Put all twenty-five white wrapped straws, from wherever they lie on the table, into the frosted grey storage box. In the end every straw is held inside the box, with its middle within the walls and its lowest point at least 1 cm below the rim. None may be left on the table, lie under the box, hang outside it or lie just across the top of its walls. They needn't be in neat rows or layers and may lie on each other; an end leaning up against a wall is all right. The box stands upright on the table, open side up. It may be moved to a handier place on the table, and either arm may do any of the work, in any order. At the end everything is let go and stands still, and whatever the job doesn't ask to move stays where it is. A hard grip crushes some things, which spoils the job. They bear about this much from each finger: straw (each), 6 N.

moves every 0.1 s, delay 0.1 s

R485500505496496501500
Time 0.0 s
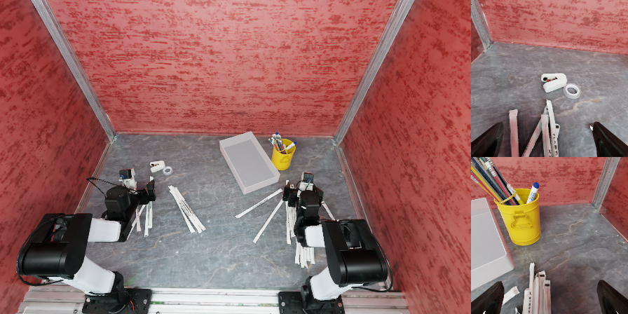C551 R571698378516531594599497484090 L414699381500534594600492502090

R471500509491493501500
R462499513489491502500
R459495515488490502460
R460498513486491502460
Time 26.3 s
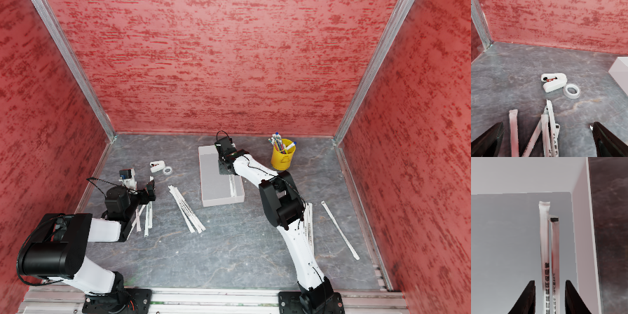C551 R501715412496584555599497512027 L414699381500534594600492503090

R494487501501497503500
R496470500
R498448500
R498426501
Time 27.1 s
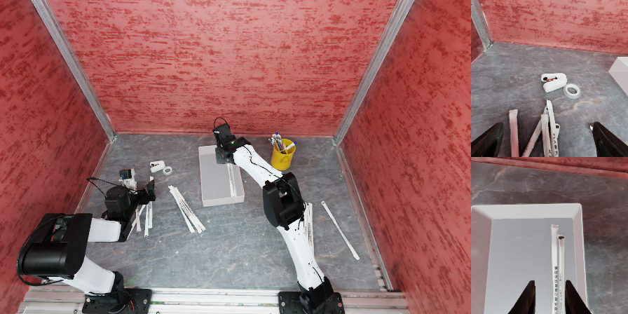C551 R499700413492583555599499515027 L414699381500534594600492503090

R504485496
R502483499
R501485501
R500486501503500502500
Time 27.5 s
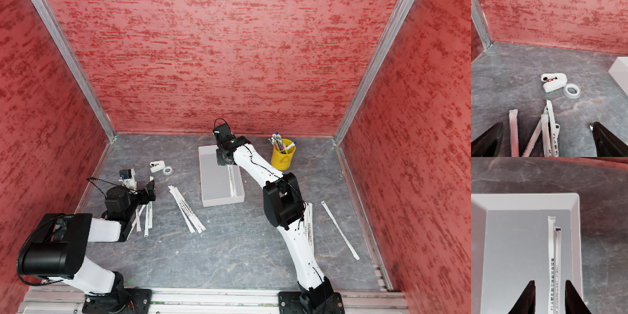C551 R500700411494585552599498515027 L414699381500534594600492503090

R500487502503500502500
R499489503503501502500
R500496503
R500503503
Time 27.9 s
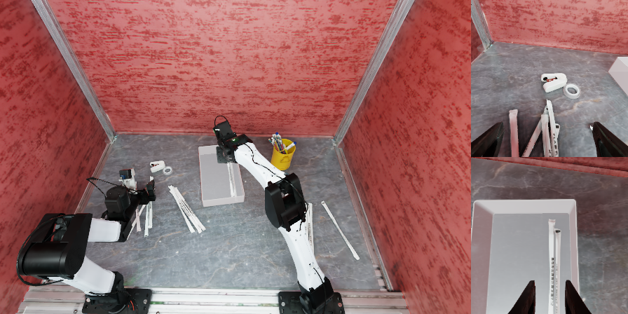C551 R499696411493583555599499515027 L414699381500534594600492503090

R500504502
R500504502
R500505501
R501505500
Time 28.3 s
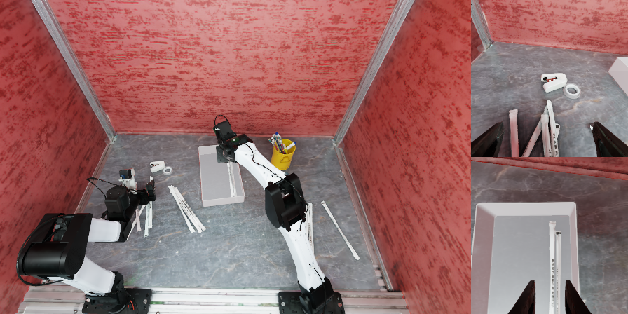C551 R499695412492583556599499515027 L414699381500534594600492503090

R501506500
R501506500
R501506499
R501506499
R503505499
R509503498
R517501496498501499500
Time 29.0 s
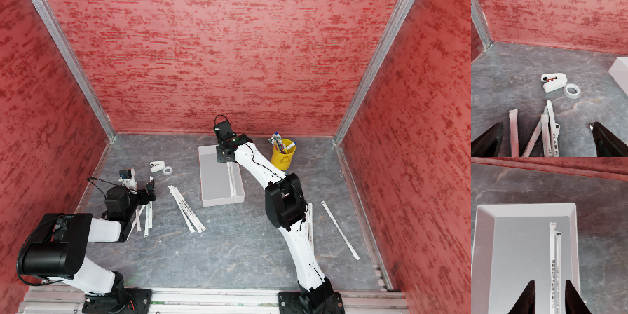C551 R500696412492583555599500514027 L414699381500534594600492503090

R527495493498502499500
R534482490500502500500
R539471487502502501500
R543468483503502502500
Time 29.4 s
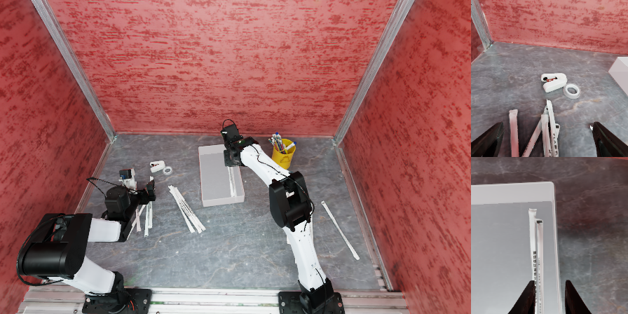C551 R511699408498586551600497509027 L414699381500534594600492503090

R546472478503502502500
R550481472502502502500
R551487467501502501500
R550491463501501501500
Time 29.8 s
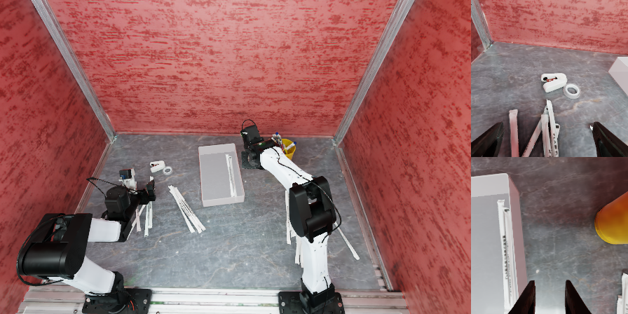C551 R530694399501586550600497502027 L414699381500534594600492503090

R548494459501501502500
R545498455501501502500
R542502453501501502500
R537506453501501502500
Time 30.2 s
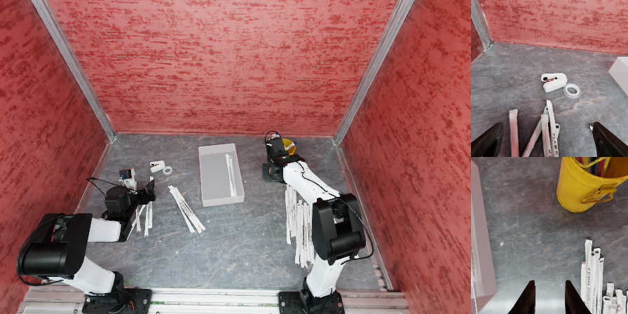C551 R548696383504587548600498496027 L414699381500534594600492503090

R533510454501501502500
R528512457501500501500
R522513460501500501500
R517513465
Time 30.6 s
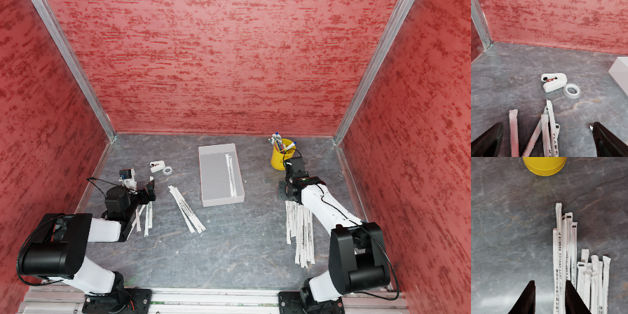C551 R560701366506588547600498491027 L414699381500534594600492503090

R512512471501499502500
R508509479
R503505488
R499501495502497501500
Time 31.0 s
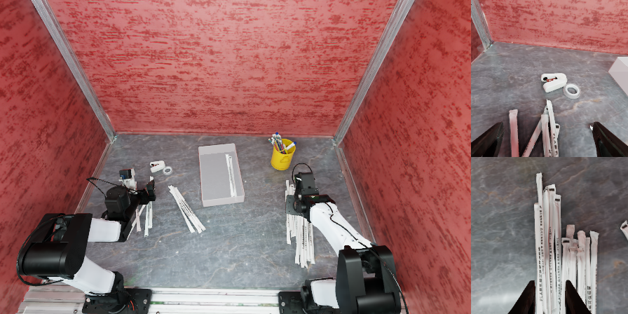C551 R564705357507588547599498488027 L414699381500534594600492503090

R497499499501497501500
R496498500501497501500
R496498500
R496498500
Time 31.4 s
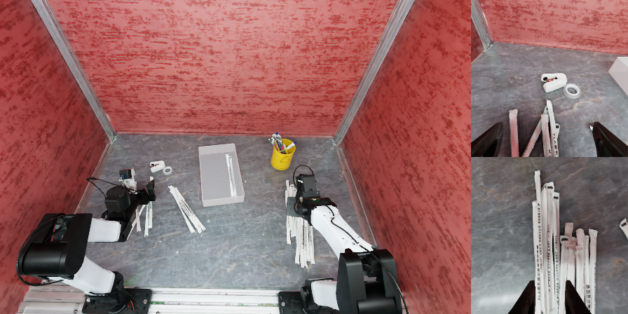C551 R565705357507588548599499488027 L414699381500534594600492503090

R496499499
R497499499
R498499499
hold
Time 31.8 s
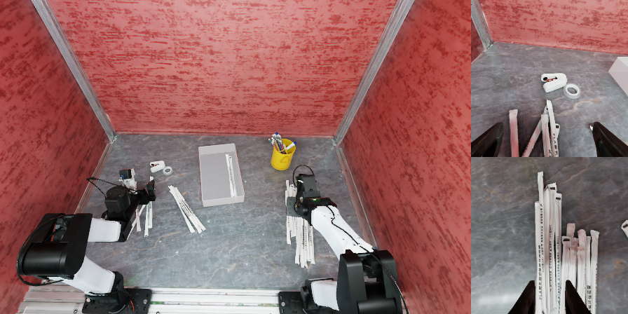C551 R564704357505587548600500490027 L414699381500534594600492503090

hold
hold
hold
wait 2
R500506514500500500529
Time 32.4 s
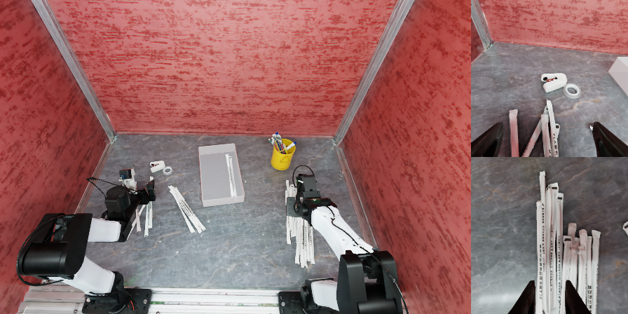C551 R564704357505588548600500491027 L414699381500534594600492503090

R501512528500500500529
R502516541500500500516
R502508537
R501503541505500500500
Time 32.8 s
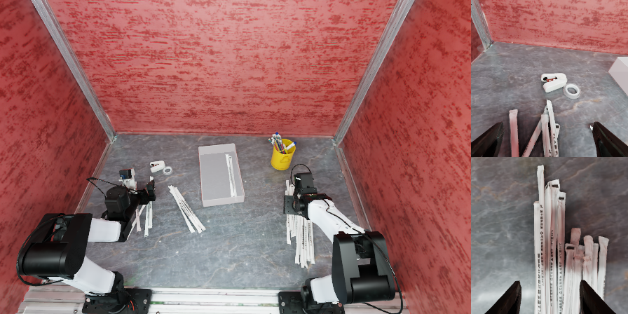C551 R564711363505590544600499491055 L414699381500534594600492503090

R501505543505500500500
R502511546504500500500
R502511539
R502511528
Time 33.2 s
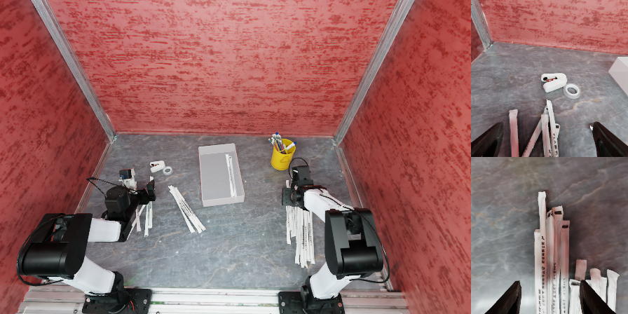C551 R565715373505589545600499491055 L414699381500534594600492503090

R501511521503500500500
R501513516
R501513513
R501511511
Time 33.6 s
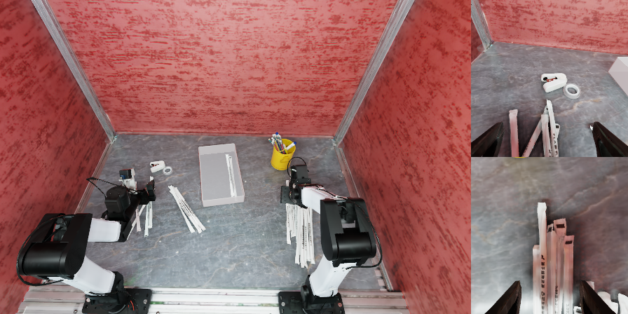C551 R564719377505588547600499491055 L414699381500534594600492503090

R502511510
R502512508
R502514506
R502514504
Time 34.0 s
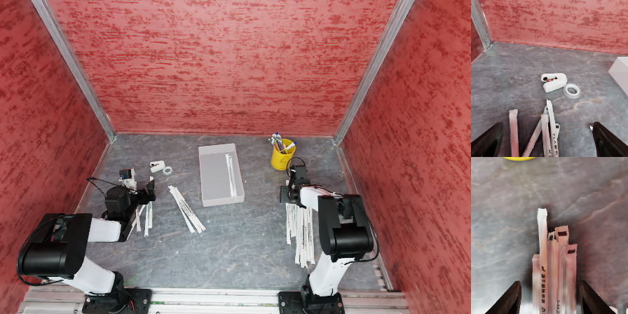C551 R564721379505587548600499491055 L414699381500534594600492503090

R502512503
R502511501
R502509500
R502509499
